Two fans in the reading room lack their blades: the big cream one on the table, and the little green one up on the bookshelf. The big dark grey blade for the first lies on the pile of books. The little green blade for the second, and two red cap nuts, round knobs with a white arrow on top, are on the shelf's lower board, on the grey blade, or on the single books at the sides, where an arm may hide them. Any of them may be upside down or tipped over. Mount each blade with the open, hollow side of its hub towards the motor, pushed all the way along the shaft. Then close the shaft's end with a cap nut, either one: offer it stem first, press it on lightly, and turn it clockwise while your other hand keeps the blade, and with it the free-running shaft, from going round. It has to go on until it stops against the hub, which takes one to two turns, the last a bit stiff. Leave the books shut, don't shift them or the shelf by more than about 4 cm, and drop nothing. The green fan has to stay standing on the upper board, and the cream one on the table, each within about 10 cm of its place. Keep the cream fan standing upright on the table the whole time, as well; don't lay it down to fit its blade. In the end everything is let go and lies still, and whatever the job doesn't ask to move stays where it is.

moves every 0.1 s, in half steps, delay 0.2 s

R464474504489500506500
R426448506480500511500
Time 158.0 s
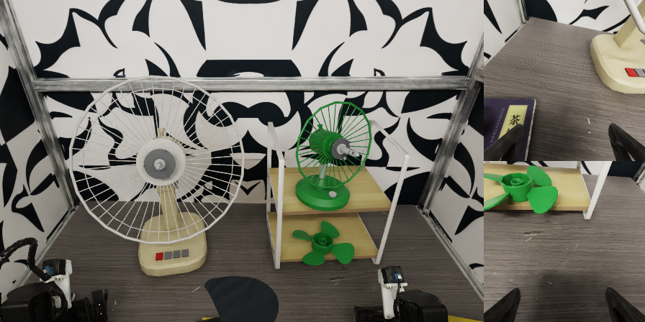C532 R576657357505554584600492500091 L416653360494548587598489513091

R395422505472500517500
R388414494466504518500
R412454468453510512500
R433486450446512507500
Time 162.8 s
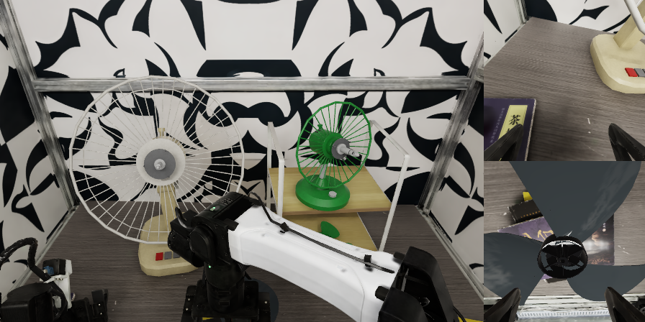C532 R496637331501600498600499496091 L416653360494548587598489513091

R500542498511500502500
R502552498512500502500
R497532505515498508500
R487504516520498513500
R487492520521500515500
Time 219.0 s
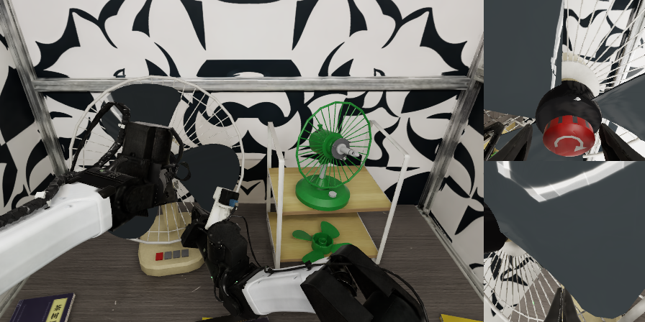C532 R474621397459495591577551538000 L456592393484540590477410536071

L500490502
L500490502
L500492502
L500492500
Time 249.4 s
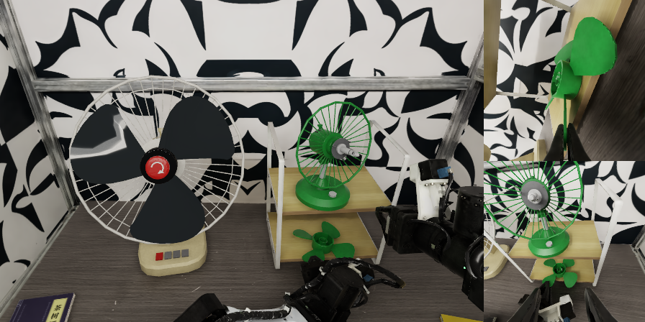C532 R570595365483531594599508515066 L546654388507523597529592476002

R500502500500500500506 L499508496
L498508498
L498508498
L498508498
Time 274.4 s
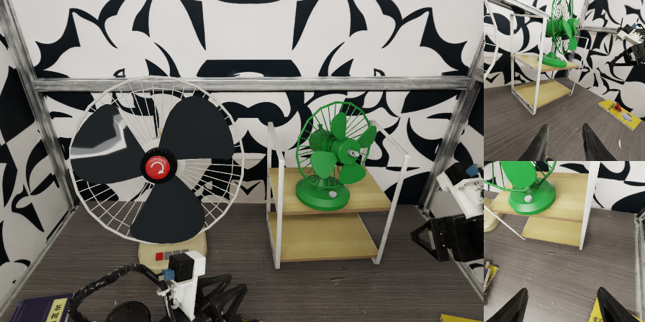C532 R590605356476566571596504529074 L500616341573495569566476429035

R545596430462480480500
R545594430462482480500
R544592426460480480500
R544590424460480480500
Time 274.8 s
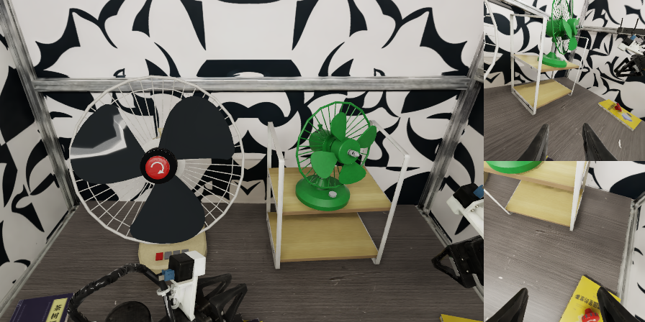C532 R599614350481576562594495534074 L500616341573495569566476429035

R542586424461480482500
R543584420461480484500
R543584418461480484500
R539582417461480486500
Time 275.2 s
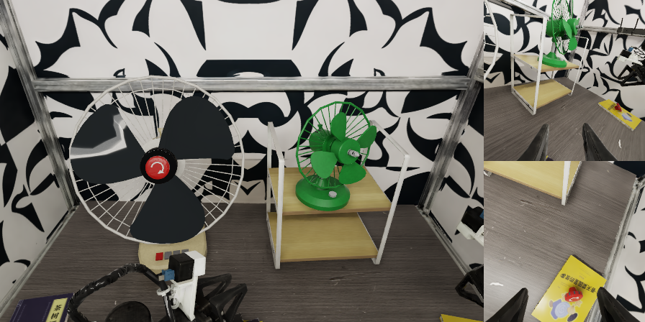C532 R610624343490586550590487542074 L500616341573495569566476429035

R537582417461480486500
R531576420462480488500
R526570423464482490500
R517562430468484493500
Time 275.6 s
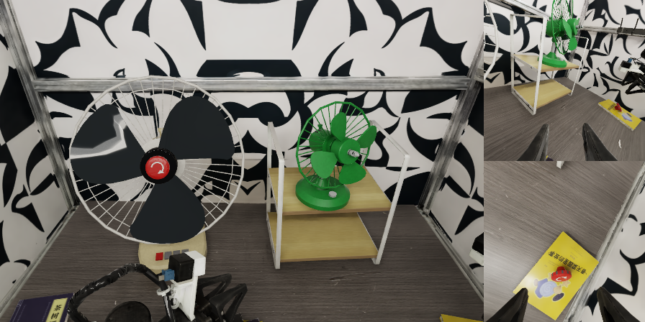C532 R619631337497591540586482548074 L500616341573495569566476429035

R503548443474488500500
R495546458478490504500
R489548469483492507500
R487550472483494509500
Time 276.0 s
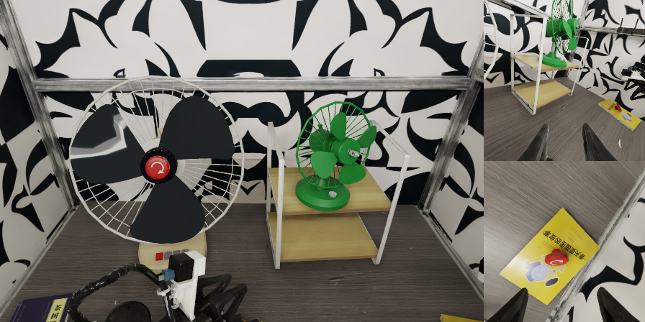C532 R624636332502594533582480554074 L500616341573495569566476429035

R485550472486496511500
R485546472486498511500
R485544472486498511500
R485542472486498511500
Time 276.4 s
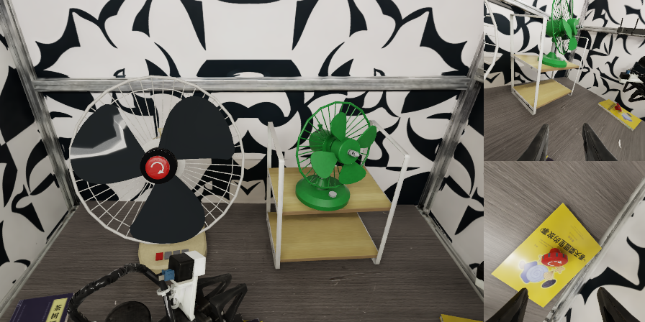C532 R624640332502595532581480556074 L500616341573495569566476429035

R483542472486498511500
R481538469486498512500
R478532467486498512500
R478528467486498512500
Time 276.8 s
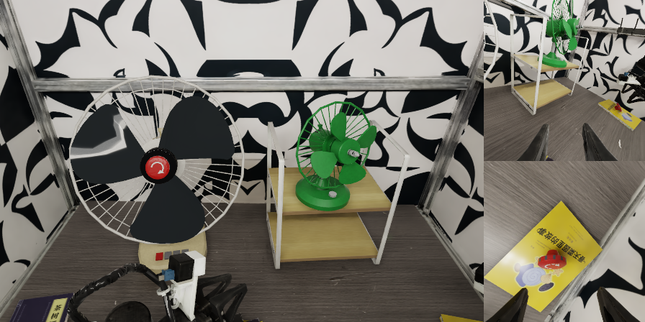C532 R625642333503595532580479556074 L500616341573495569566476429035

R478528467486498512500
R476528467486500512500
R476528465486500512500
R477524469486500512500
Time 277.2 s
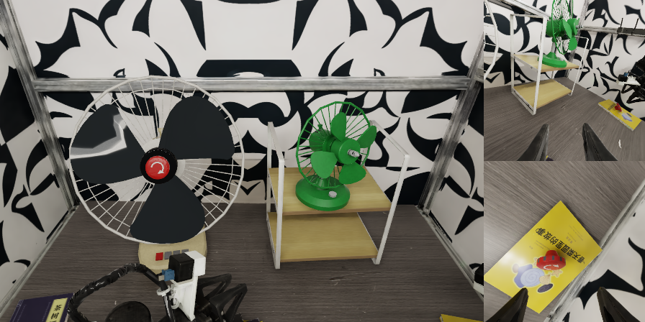C532 R625644332502595531580480556074 L500616341573495569566476429035

R482514477489498510500
R488506486493498507500
R492502491
R495500497
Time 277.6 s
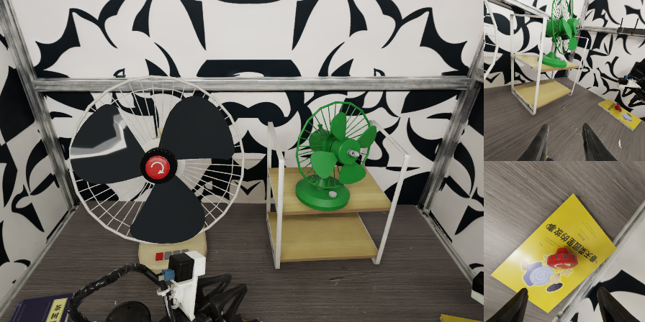C532 R623646329498597526581486557074 L500616341573495569566476429035

hold
hold
hold
R501498504
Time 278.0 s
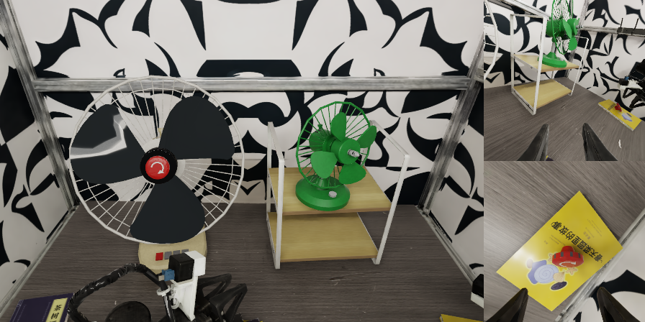C532 R622646328497597525581488558074 L500616341573495569566476429035

R501498504
R501498504
R501498504
R501498504
R501498504
R501498504
R501498504
R503498504
R502498502
R502498502
R506520511504502497495
R509538517506502497495
R509550519506504499500
R504552513
R504542513
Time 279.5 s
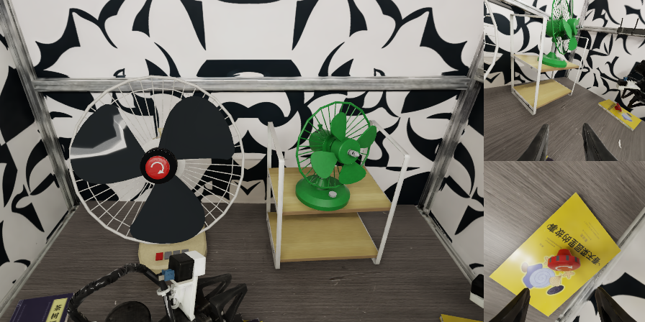C532 R623650330497596526581487557070 L500616341573495569566476429035

R504532513
R502526510
R499524508
R495524505
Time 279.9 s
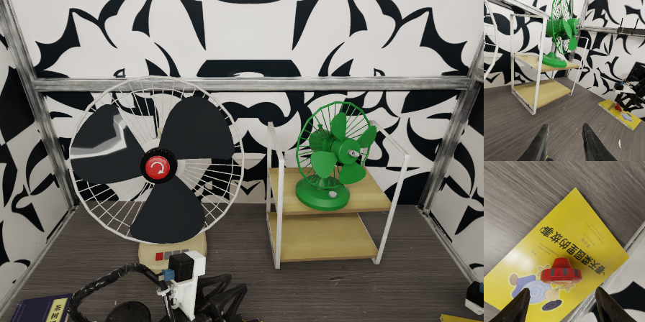C532 R625655332498596528581486557070 L500616341573495569566476429035

R493526505
R490526504
R492524503
R492518501
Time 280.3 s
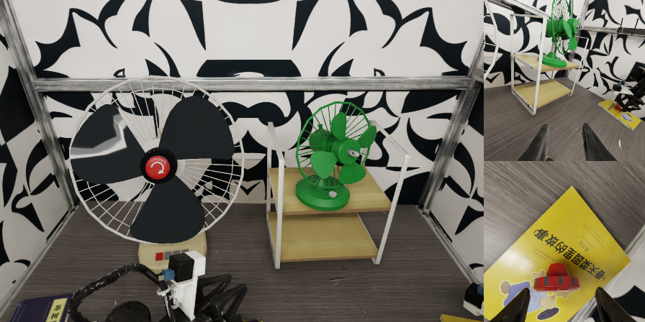C532 R625658333498596528581485556070 L500616341573495569566476429035

R492512499
R491510497
R491510497
R491510495
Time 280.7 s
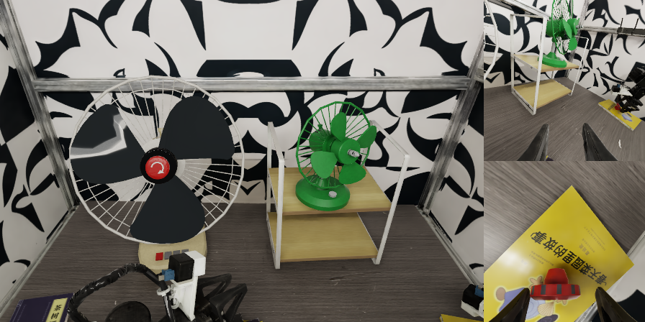C532 R625659333498596529581485556070 L500616341573495569566476429035

R491510495
R491508497
R496504499
hold
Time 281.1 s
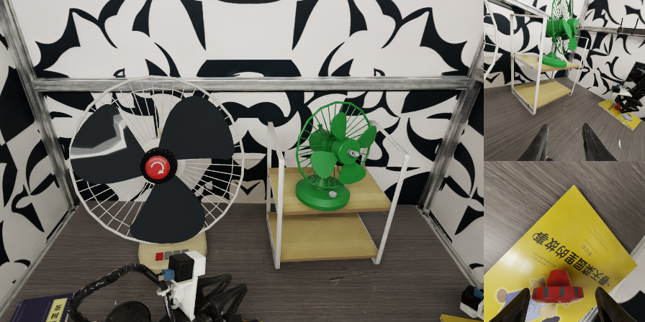C532 R624660333498596528582486556070 L500616341573495569566476429035

hold
hold
R500502498500500500468 L500500500500500500465
R500500498500500498468 L500500500500500500465
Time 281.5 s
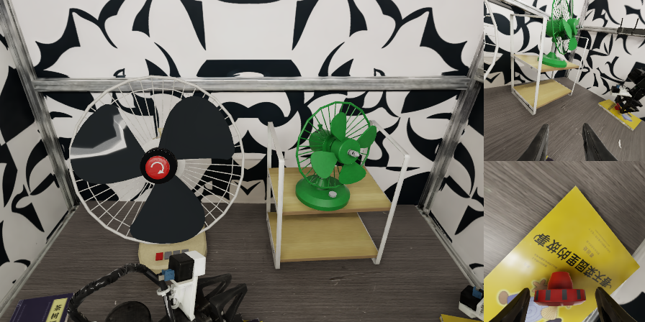C532 R624660333498596528582486555070 L500616341573495569566476429035

R500500500500500498482 L500500500500500500485
R500500500500500500489
R500500500500500500489
R500498500500500498489
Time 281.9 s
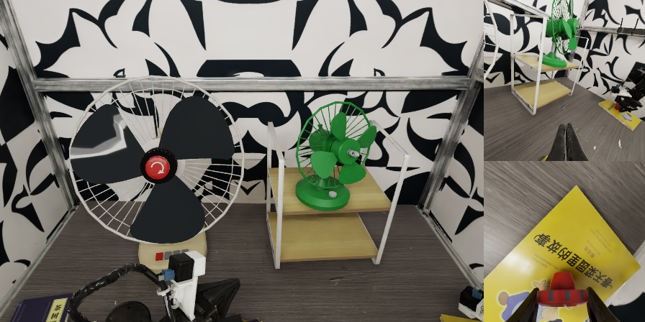C532 R624660333498596528582485555049 L500616341573495569566476429000

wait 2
R496470501 L514494512504498497500
R492440501 L529490526505496495500
R492432501 L531488527505496495500
R486414514507498495490 L531484527507496493500
R478406526513498492490 L528480522509496490500
R465404532514496489490 L533480525509496490500
